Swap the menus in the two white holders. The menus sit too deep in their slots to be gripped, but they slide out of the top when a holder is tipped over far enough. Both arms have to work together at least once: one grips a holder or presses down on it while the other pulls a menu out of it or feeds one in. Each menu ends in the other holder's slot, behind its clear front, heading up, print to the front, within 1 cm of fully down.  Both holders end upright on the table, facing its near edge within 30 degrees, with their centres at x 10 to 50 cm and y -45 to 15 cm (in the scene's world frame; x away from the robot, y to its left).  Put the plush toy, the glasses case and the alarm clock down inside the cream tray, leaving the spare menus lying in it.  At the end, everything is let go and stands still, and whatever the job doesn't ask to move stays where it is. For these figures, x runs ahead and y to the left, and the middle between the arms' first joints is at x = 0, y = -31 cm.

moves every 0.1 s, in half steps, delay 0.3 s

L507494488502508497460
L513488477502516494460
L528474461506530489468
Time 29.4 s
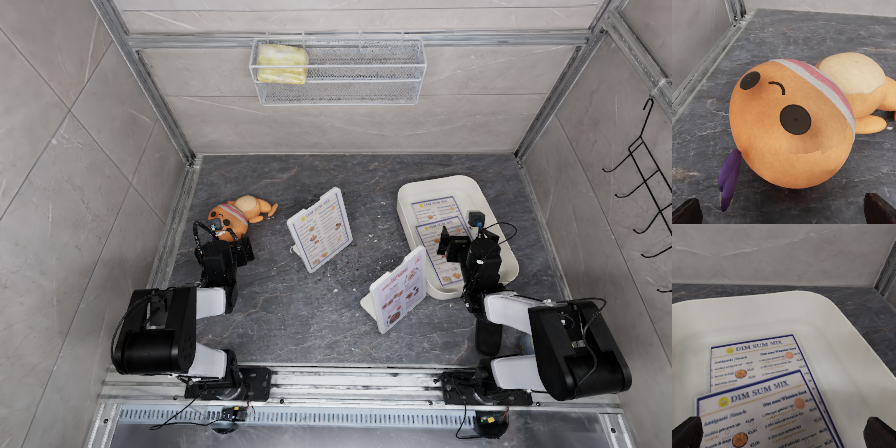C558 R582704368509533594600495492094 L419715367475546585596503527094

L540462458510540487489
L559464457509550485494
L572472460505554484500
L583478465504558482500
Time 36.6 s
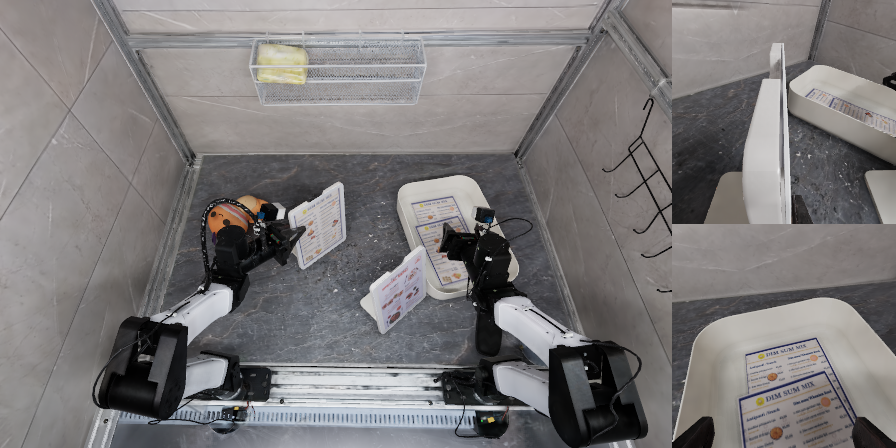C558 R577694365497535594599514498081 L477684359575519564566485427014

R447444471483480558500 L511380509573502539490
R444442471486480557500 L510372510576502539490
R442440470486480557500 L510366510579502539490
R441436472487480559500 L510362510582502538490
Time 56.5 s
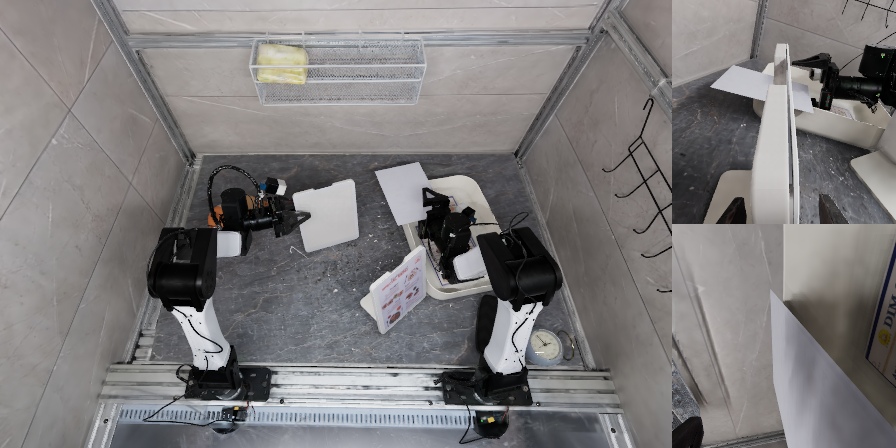C558 R560710396477521595503598480093 L478695378596509528530471409043

R520468419 L454494487501504506500
R518456425509500502500 L457496484501506506500
R516458434510500500500 L455496480501506506500
R517468439507500501500 L450496474501506506500
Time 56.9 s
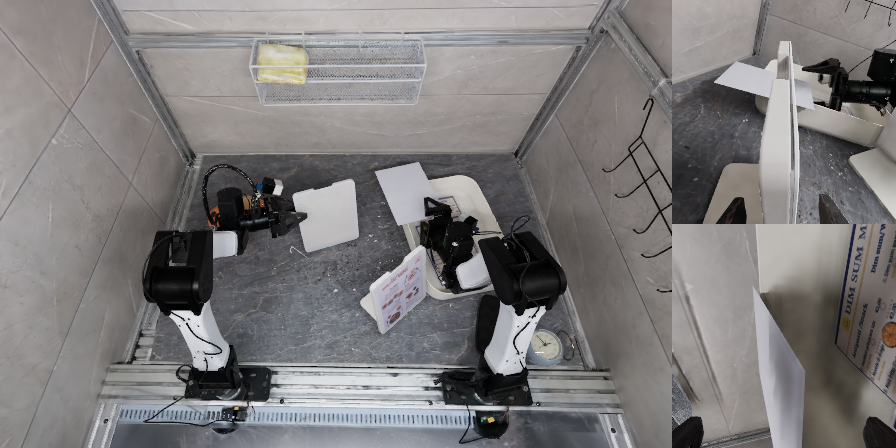C558 R562713387477525594504597476093 L475695377595511529531470410043

R512476461 L454494449501502506500
R509480482 L460492428501498506500
R505484496 L477492429
R505490496 L502498423499498502500
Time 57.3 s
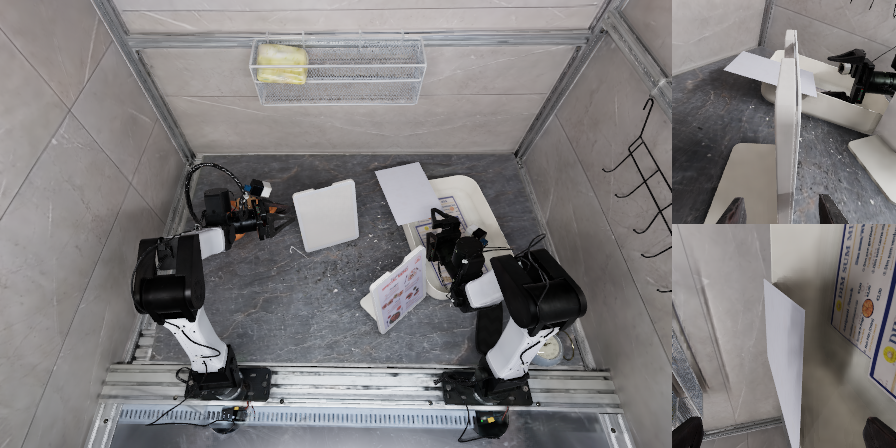C558 R563709377477523595504597478093 L468695376594515530533470411043

R505490496 L519502424497496500500
R505490496 L527504420497494500500
R504490495 L536492434502490501500
R502494497 L544488443505488504500
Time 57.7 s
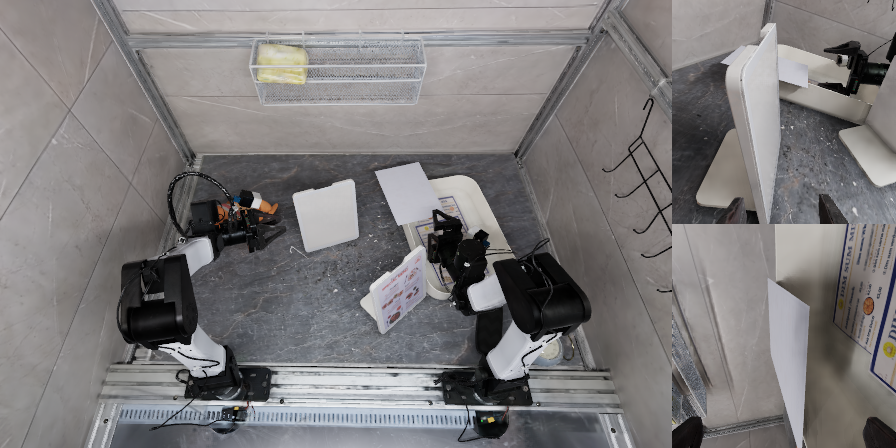C558 R564708375477522595503598479093 L463693364592519533538471412043

L546490444503488502500
L545488452503486500500
L547490456503482500500
L549494457500482500500
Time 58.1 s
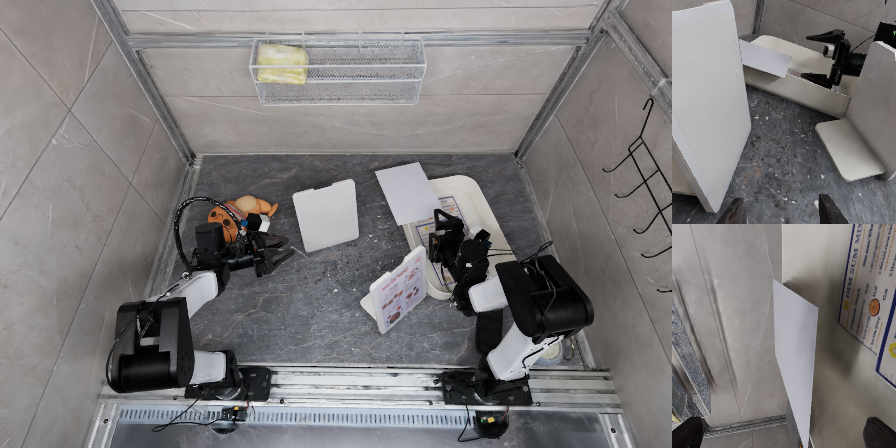C558 R565706375477520595503598480093 L470694349591520536541471413043

L551492461501480498500
L550490465501478498500
L541496476498478499500
L540496478498476499500
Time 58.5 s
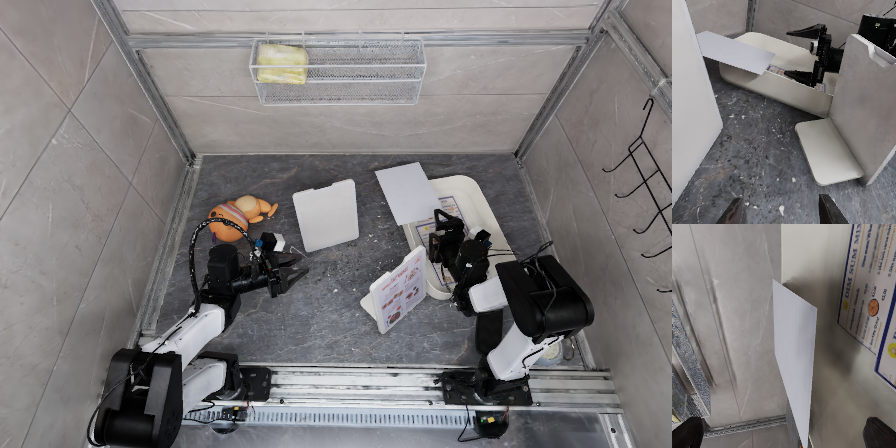C558 R565706375477520595503598480093 L478693338590521538543472414043

L542498479498474499500
L529500489498478499500
L528500494501474498500
L532500495501472498500
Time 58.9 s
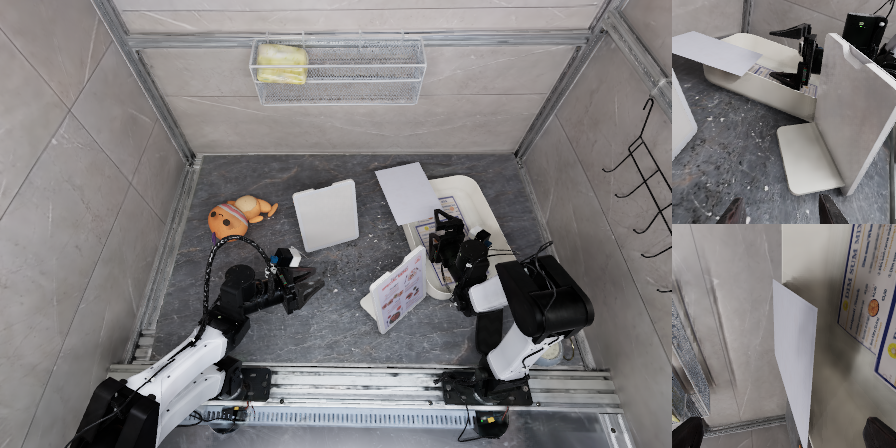C558 R565706375477520595503598480093 L489692327588521542546473416043

L552498475502476497500
L553492478504474495500
L529488502505472494500
L525488510505470494500
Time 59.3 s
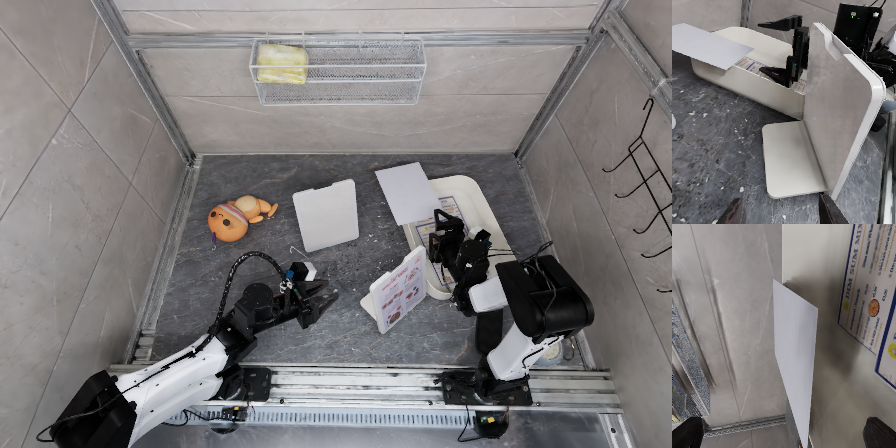C558 R565706375477520595503598480093 L497694320587522544549473417043

L526480512507472491500
L537474498507478488500
L536470503507480488500
L527460511507482485500
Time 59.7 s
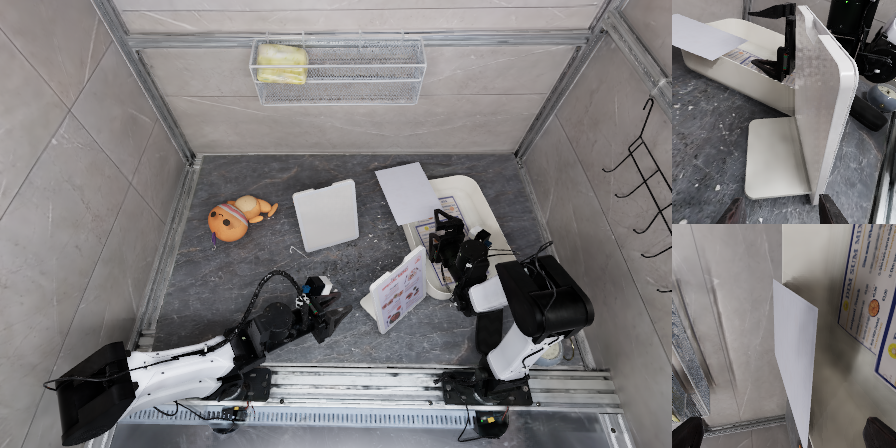C558 R565706375477520595503598480093 L503697314583525549555474420043

L525456514508484483500
L523462510505486486500
L525470504504490488500
L526472502504490488500
